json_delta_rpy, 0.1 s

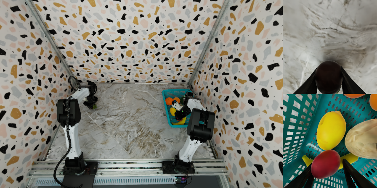R 343 -379 47, 10 8 -99, 53 -85 -1, 62. L 461 351 31, 9 25 -96, 91 -41 -2, 46. Camera -118 -58 899, 63 -2 -78, -1 -100 1

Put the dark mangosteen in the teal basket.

{"right": {"position": {"x": -1.3, "y": 0.2, "z": 15.6}, "rotation": {"roll": 0.1, "pitch": 0.3, "yaw": 0.0}, "grip": 0.68}, "left": {"position": {"x": 0.1, "y": -0.1, "z": 2.4}, "rotation": {"roll": 0.1, "pitch": 0.2, "yaw": -0.1}, "grip": 0.02}}
